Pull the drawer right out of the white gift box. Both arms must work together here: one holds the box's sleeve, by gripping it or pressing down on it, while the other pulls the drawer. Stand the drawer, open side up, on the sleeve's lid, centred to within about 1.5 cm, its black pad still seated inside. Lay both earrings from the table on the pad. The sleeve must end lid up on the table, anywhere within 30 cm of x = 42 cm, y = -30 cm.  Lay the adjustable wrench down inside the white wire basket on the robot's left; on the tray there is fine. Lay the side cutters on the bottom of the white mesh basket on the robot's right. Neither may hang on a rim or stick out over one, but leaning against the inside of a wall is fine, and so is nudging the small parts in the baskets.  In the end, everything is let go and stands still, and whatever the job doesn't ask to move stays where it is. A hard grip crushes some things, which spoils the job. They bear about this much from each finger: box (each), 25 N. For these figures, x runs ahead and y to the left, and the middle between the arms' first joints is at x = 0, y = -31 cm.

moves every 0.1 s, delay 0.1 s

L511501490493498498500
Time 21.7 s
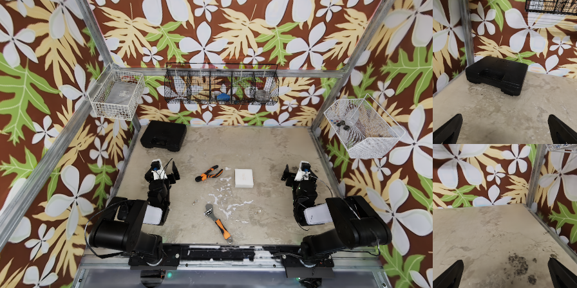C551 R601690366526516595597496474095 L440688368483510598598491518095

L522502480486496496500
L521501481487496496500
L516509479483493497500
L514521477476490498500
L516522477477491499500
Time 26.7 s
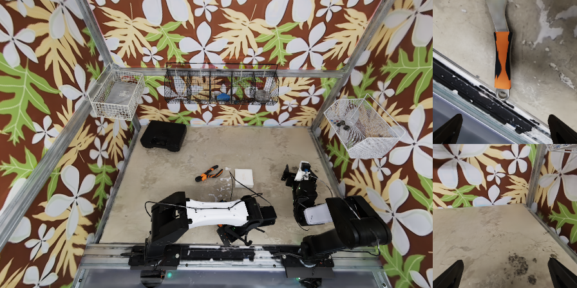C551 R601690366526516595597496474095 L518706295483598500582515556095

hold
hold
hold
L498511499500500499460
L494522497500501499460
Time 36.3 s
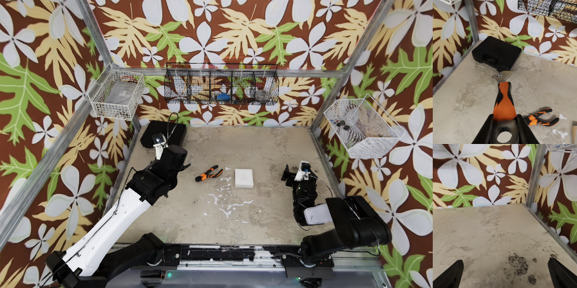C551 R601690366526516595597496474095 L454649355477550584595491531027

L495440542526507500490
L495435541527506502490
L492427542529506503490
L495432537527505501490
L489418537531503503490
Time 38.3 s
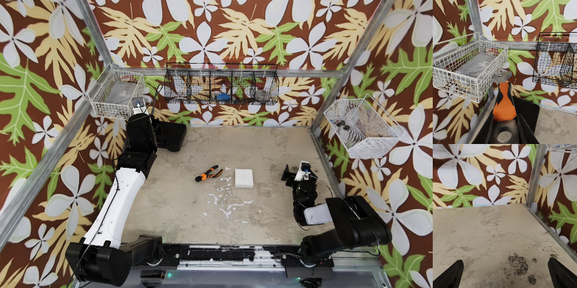C551 R601690366526516595597496474095 L434622382469513594595506531027

L504452502520503498490
L503463501517502498490
L502474501513501499490
L501480501511500499490
L500484500509500499490
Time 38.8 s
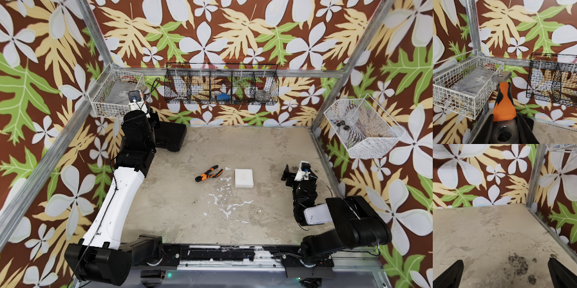C551 R601690366526516595597496474095 L435612382472502596596501528027

L500488500507500499490
L500494500504500499490
hold
L500503500
L500505500
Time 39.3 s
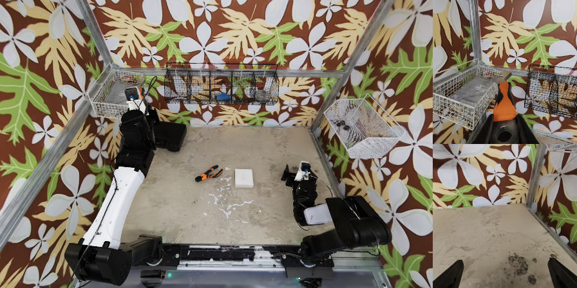C551 R601690366526516595597496474095 L435607383472494596596498528027

L500506501
L500506501
L500506501
L500505501
L500504500
L500502500
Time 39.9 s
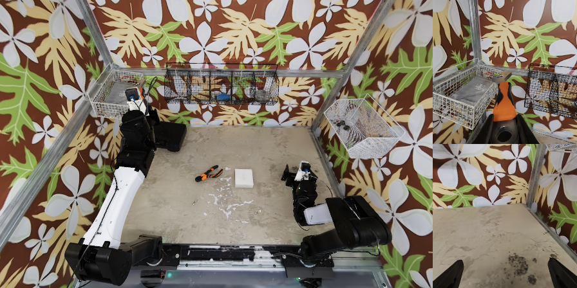C551 R601690366526516595597496474095 L435608383472495596596498528027

L500502500
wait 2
L488502510
L477501520498500500490
L470500527
L471493530499502500490
L475484528501505500490
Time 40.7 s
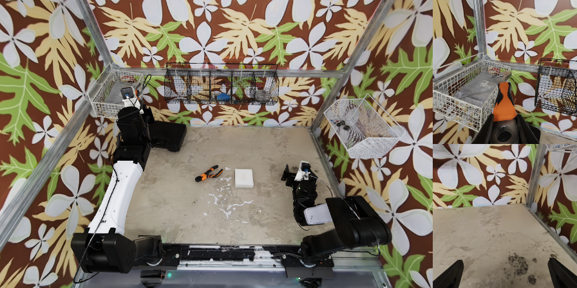C551 R601690366526516595597496474095 L426613389468500595595500532027

L478478525503506500490
L477479525503505501490
L477483527502505501490
L477487528502505501490
L477492526495506501490
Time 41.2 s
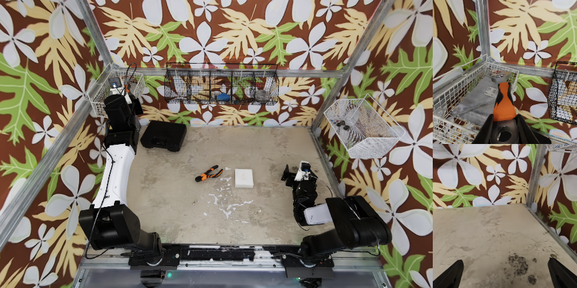C551 R601690366526516595597496474095 L414612401470503595595500530027

L479495524490508502490
L481497521485509503490
L485502518482510504490
L493505511485509504490
L496513509484508503490
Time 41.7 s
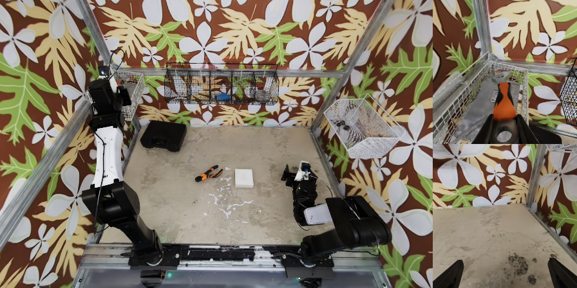C551 R601690366526516595597496474095 L402612411475515596597504524027

L497516507484508503490
L496511507486507503490
L496510504488506503490
L498510500489505503490
L500508499491505503490
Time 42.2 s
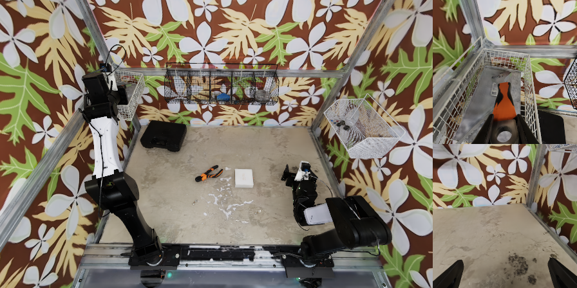C551 R601690366526516595597496474095 L400618415481532593598509517027

L501507499492505503509
L500506499493504503500
L500508499493504502500
L500511499493503501500
L500512499493503501500
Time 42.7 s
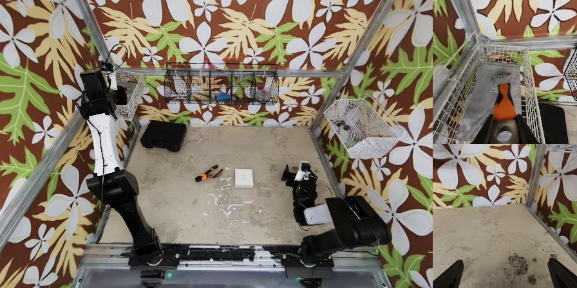C551 R601690366526516595597496474095 L399619415484537592598513512027

L500513498494502500500
L500513498494502500500
L500513498494501499500
L500513498494501499500
L500513498494501499500
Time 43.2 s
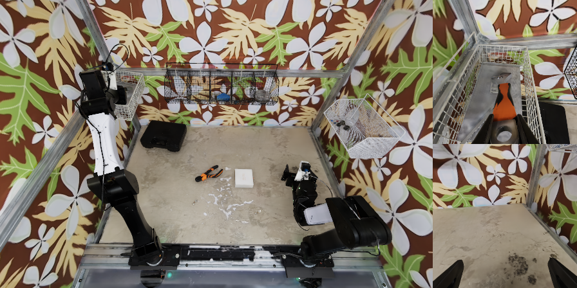C551 R601690366526516595597496474095 L399619415484537591598515511027

L500513498495501499500
L500512499495501499500
L500511500496500499500
L501509501497500499500
L501507501
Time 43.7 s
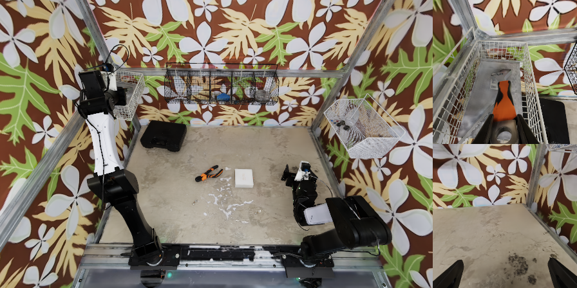C551 R601690366526516595597496474095 L399620414485540590598515510027

L500506502
L500505502
L500503502
L500502502
L500502502
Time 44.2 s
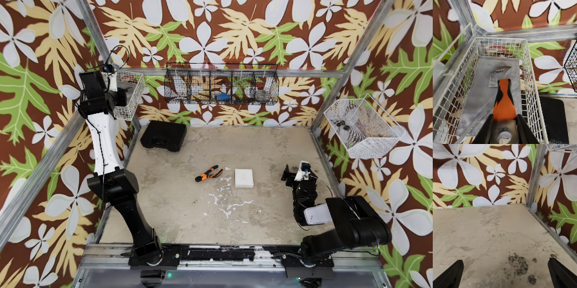C551 R601690366526516595597496474095 L399622414485542590599514509027

hold
hold
hold
L500498500
L500497500
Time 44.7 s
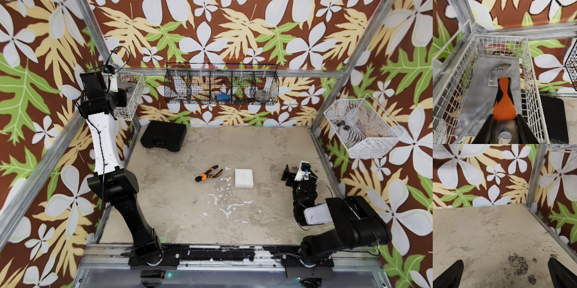C551 R601690366526516595597496474095 L399623414486543589599514509027

L499496500
L499495500
L500494500
L500495500
R489500501499493498500 L500495500502500500514
R479499502498485495500 L500495500502500500512
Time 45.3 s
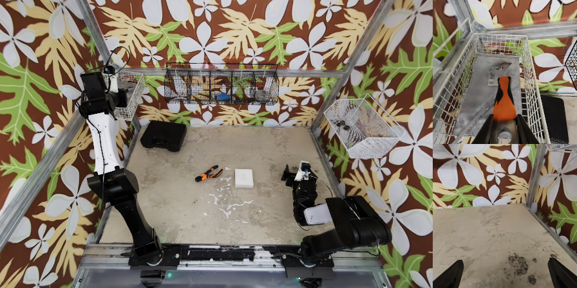C551 R601690366526516595597496474095 L399623415486543589599514509030

R469499502497479493500 L501489497503500500507
R463498502497475491500 L502485494503500500500
R458499502496473491500 L502484490503499500500
R456501503495473490500 L503481487503499500500
R455500504496473491500 L506478473503499499500
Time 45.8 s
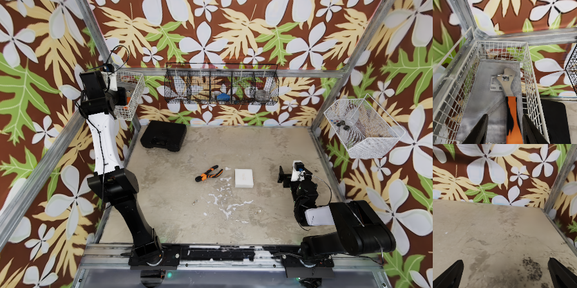C551 R592690368506518598599488496095 L399621415485539591598515510039

R453498505497473491500 L508475459
R463498503498478493500 L508477460
R465498502498480493500 L507477456
R466497501498480494500 L508485456
R466496502498481494500 L508496458498500497500
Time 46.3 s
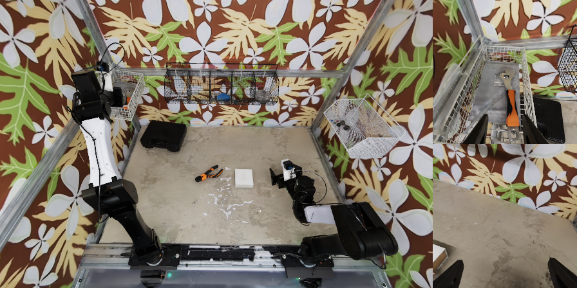C551 R579691370482524595595479523095 L401613404484536592598515512039

R466495502499481494500 L511497457497500498500
R465497501499481494500 L514500455497501498500
R464498500498481494500 L517506450495502498500
R473499500498485496500 L512507462495502498500
R474501500498485496500 L512507462495502499500
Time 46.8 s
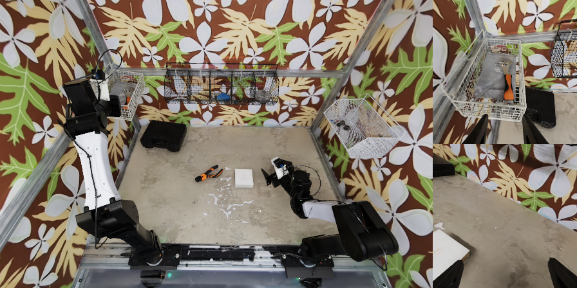C551 R567689371465527590587474542095 L405611389483536592598514512039

R472503500497484495500 L513512461494502499500
R467503500497482494500 L516519454492502498500
R473502500497486496500 L513513463493502498500
R468504499497483495500 L509508475495502499500
R462506499496480493500 L505510488495502498500
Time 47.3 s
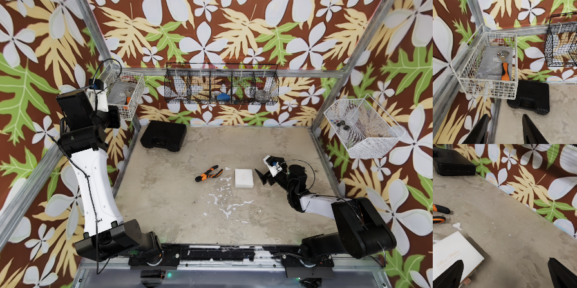C551 R559689372453531583578470555095 L409610376484537592598515511039

R453506500495475492500 L502515494494501498500
R450505499495473491500 L502516494494501497500
R451508497495473491500 L502516494494501497500
R451511494494472491500 L502512494495501498500
R452513493493472490500 L502506495497501499500
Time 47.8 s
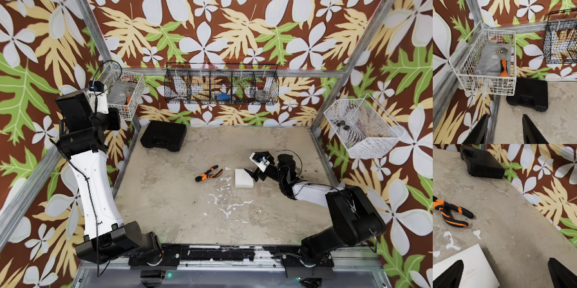C551 R542689375436538566557466575095 L409613374485540591598514510039

R452513492493472490500 L502501497
R453512491493472490500 L502499498
R455514489493471491500 L501497498
R457516488492471490500 L501497499
R458517487491471490500 L500498500
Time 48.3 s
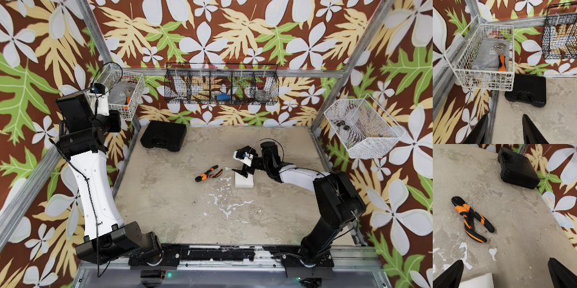C551 R523690378424549543527464589095 L410614373486542590599514509039

R459517486491471490500
R460518484491471490500
R464519482490472490500
R467520480490472490500
R479518479490479492500
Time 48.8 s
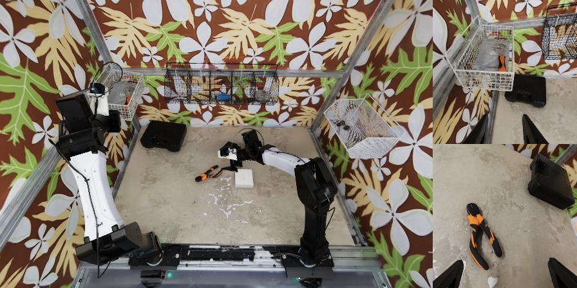C551 R505693380421559517493465593095 L410614373486542590599514509039

R483517478490480493500
R485516478489481493500
R483513483490482494500
R488513481490485495500
R492513477489487495500
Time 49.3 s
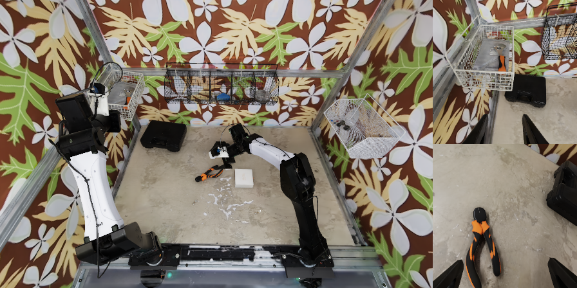C551 R496696380425566499472468590095 L410614373486542590599514509039

R493512478489488496500
R492510482490489497500
R491510482490489497500
R492511481490489497500
R492510481490490497500
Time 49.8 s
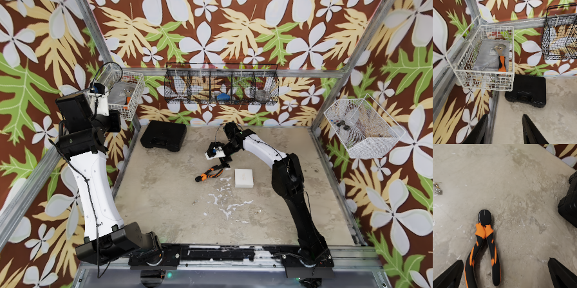C551 R493698380428569490460472587095 L410614373486541590599514509039

R495510480490491497500
R498509480490493497500
R500508481490495498500
R501507482491496499500
R500507484491497499500
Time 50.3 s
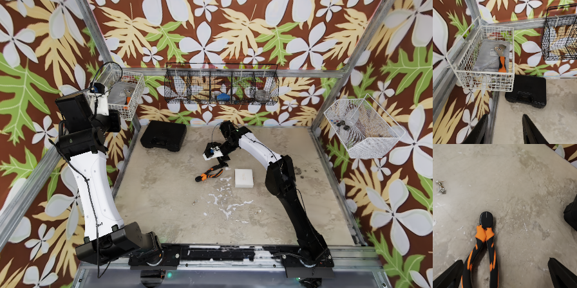C551 R491699379431571485454473585095 L410613373486541590599514509039

R499506485492497500500
R499506487493498500500
R499504491495498500500
R499501494497499500500
R500502498
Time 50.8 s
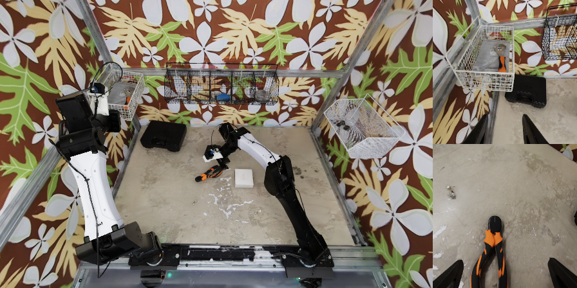C551 R490700375432570479452479585095 L410614373486541590599514509039

hold
hold
R500499502
R500499502
R500499502
R500499502
R500499502
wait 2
R493511496499501499469
R486523490498501498469
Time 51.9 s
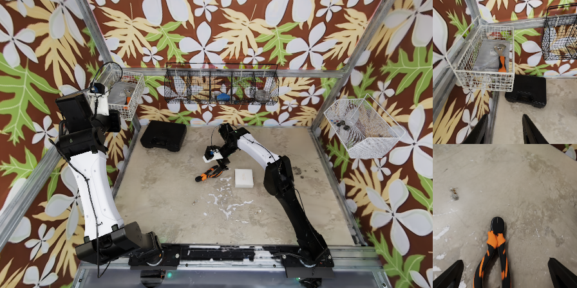C551 R490701375432570477452480585088 L410614373486541590599514509039

R482533485496501496483
R482536484496501495500
R486530489497502495500
R492530495498503496500
R498528500499503496500
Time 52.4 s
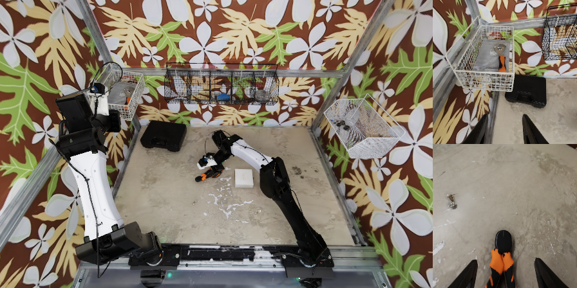C551 R483709369433569474450484585065 L410614373486541590599514509039

R500527501499503496500
R500525500500502496500
R500523499500502496500
R500521498500502496500
R500520498499501496500
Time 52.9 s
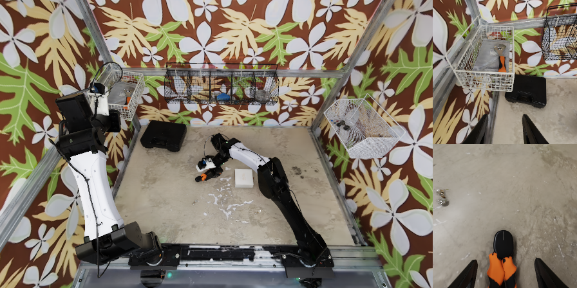C551 R482714369433570474451485586065 L410614373486541590599514509039

R501521498499501496500
R501521498499501496500
R501515499500502497500
R501511499501502497500
R502509498500501497500
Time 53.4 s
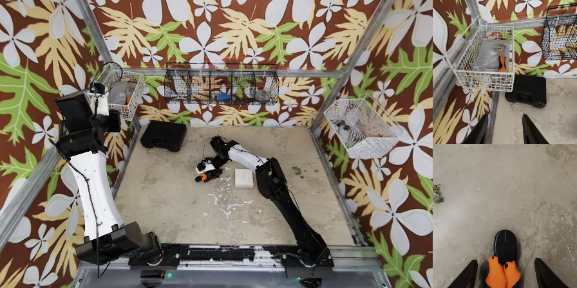C551 R482719369433570474451486586065 L410614373486541590599514509039

R502506499500501497500
R502504500
R502504500
R501504500
R501504499
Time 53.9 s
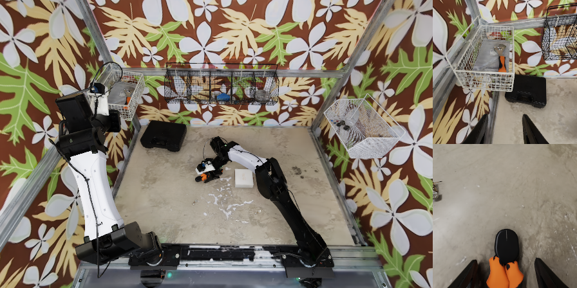C551 R482720369434571474451486586065 L410614373486541590599514509039

R501503499
R501502499
R501502499
R501501499
hold
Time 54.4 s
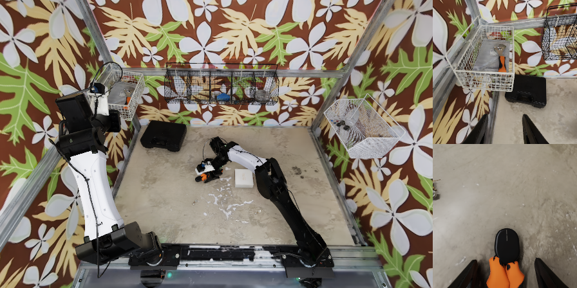C551 R482720369435572475452487587065 L410614373486541590599514509039

hold
R501501499500500500460
R501500499500500500460
R500499500500500500460
R500499501501500500463
R501499501501500500463
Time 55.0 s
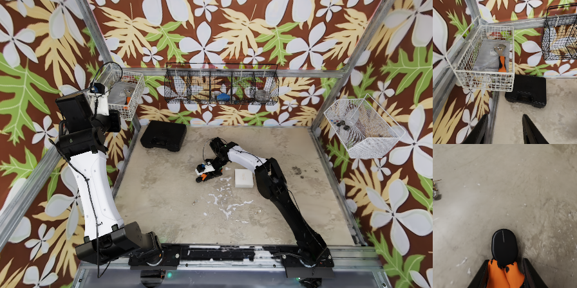C551 R482721368435571474452487587037 L410614373486541590599514509039

R501499501501500500463
R500486501
R500472502
R502462503501501500490
R503452505502503501490
R511446507504509502490
R519438510506516502490
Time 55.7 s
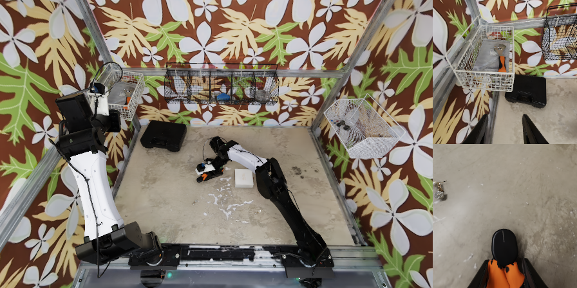C551 R484720368438574473452492588037 L410614373486541590599514509039

R527428514509522503490
R514431522511518507490
R516434530513520508490
R521441529512522506490
R533446522510525502490
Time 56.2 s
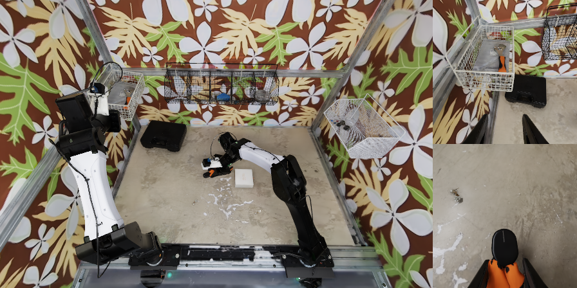C551 R494707367438577488471492595037 L410614373486541590599514509039

R537440523511527502490
R537433528513528503490
R539432528514528504490
R541436528514528503490
R544440525513528502490
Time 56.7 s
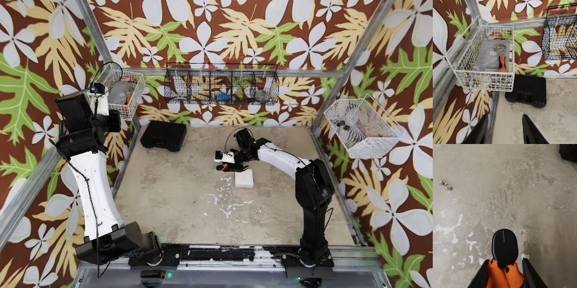C551 R512695371443581511502488599037 L410614373486541590599514509039

R545442525512528501490
R544445523512527501490
R543448521511525501490
R536455516510521501490
R536456515510520501490
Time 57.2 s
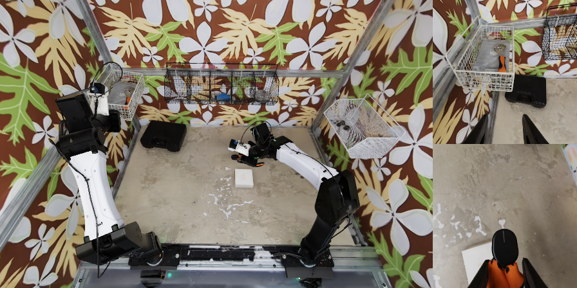C551 R532681377455582535535480592037 L410614373486541590599514509039

R538457514510520501490
R536457514510519501490
R539454515510520501490
R539453514511520500490
R536454513511519500490
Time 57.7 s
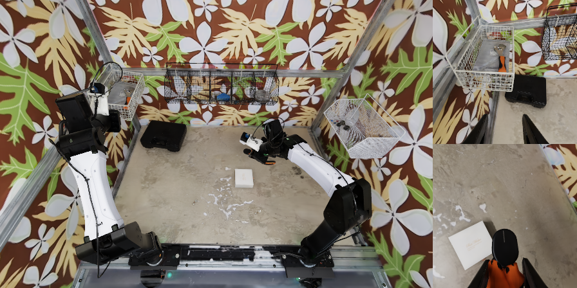C551 R544676379466583545552477582037 L410614373486541590599514509039

R538450515512519500490
R540446516513520500490
R537446516514519501490
R539442517515520501490
R540441516515521500490
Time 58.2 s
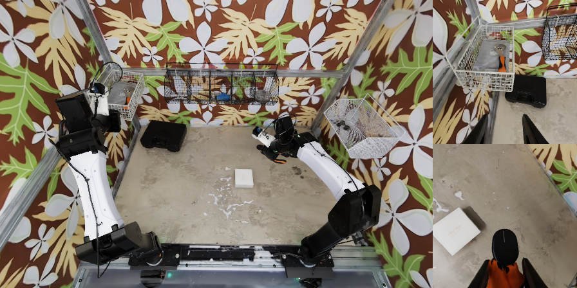C551 R559671381481584551567473569037 L410614373486541590599514509039

R537443515515519500490
R539443515515520499490
R542444513515521499490
R538445513515519499490
R541445513515520499490
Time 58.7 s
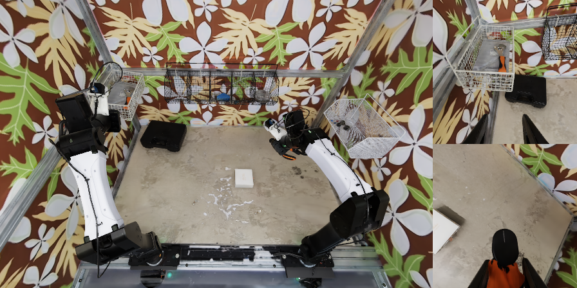C551 R573664383497582557580468551037 L410614373486541590599514509039

R542445512515521498490
R537448511514519498490
R540449512514521497490
R542452512513522497490
R537459512512520497490
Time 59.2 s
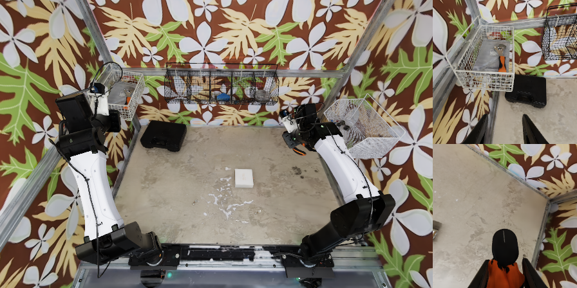C551 R586654385512579560588463531037 L410614373486541590599514509039

R540460512511522496490
R542460511511523496490
R536462511511519496490
R538461509511520496490
R535463507511520496490
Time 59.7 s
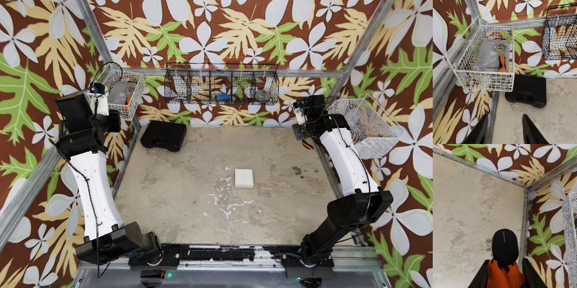C551 R598647387529576558591458509037 L410614373486541590599514509039

R533463508511519496490
R527467505510516496490
R525469504510514496490
R523469503510513496490
R523469504510513496490
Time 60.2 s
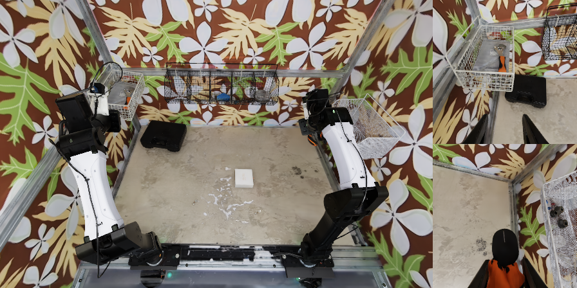C551 R606643388540574554590456494037 L410614373486541590599514509039

R522469504510512496490
R520471504510511496490
R519472503509510497490
R519471503509510497490
R519471503510510496490
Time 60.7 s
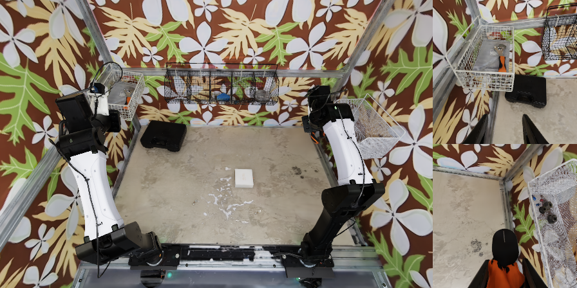C551 R610641389546573551588455485037 L410614373486541590599514509039

R516474502509508496490
R513476501509506496490
R512476502509505497490
R511476503509505497490
R511476503509504497490
